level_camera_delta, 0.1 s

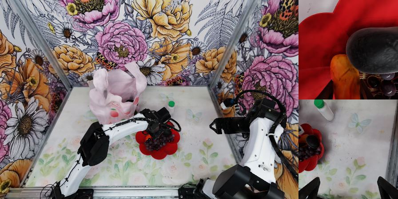R 339 574 324, -24 85 46, 97 18 18, 94. L 31 754 381, 8 96 26, 66 14 -74, 42. Camera 797, 0 76 64, 100 0 0

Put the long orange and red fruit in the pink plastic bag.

R500500500500500500500 L494495497497499503495
